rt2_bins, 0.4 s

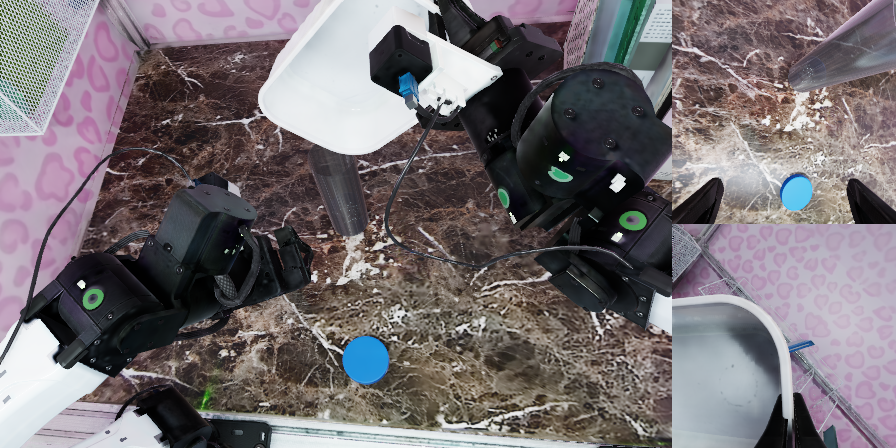R 340 -17 406, 90 39 18, 15 -68 72, 5. L 202 179 161, 49 -21 -85, 21 -92 34, 92. Camera -4 -2 710, 42 17 -89, 7 -98 -16

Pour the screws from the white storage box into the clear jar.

0 125 88 115 147 160 116 255 111 101 105 139 161 117 0
